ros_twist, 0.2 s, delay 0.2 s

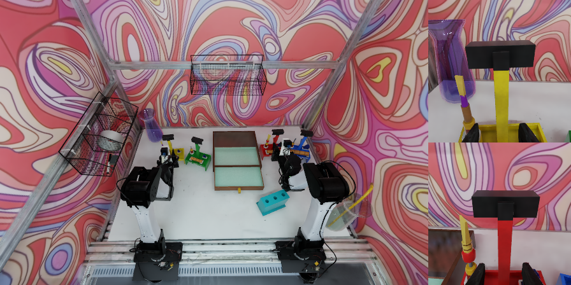R 483 -288 136, 100 5 0, 5 -100 0, 34. L 451 303 127, 100 10 0, 10 -100 -1, 33. Camera -122 58 885, 64 0 -77, -1 -100 -1

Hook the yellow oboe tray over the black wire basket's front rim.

right_twist: {linear: {x: 0.000, y: 0.000, z: 0.000}, angular: {x: 0.00, y: 0.00, z: 0.00}}
right_gripper: {position: 0.034}
left_twist: {linear: {x: -0.001, y: 0.002, z: -0.002}, angular: {x: 0.00, y: 0.00, z: 0.00}}
left_gripper: {position: 0.033}
